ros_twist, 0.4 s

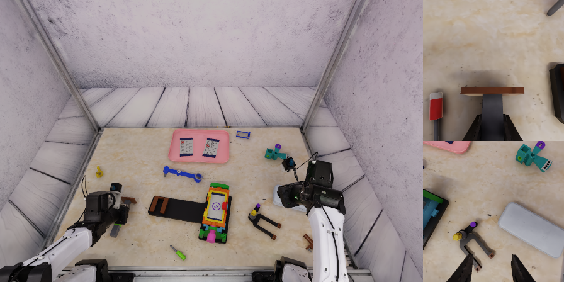R 246 -326 194, 55 14 -82, 25 -97 1, 39. L 263 288 38, 66 -12 -75, -12 -99 5, 20. Camera -133 -67 892, 66 0 -75, 0 -100 0

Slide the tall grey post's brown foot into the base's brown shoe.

right_twist: {linear: {x: 0.000, y: 0.000, z: 0.000}, angular: {x: 0.00, y: 0.00, z: 0.00}}
right_gripper: {position: 0.040}
left_twist: {linear: {x: -0.017, y: -0.041, z: 0.037}, angular: {x: -0.53, y: 0.46, z: 0.22}}
left_gripper: {position: 0.000}
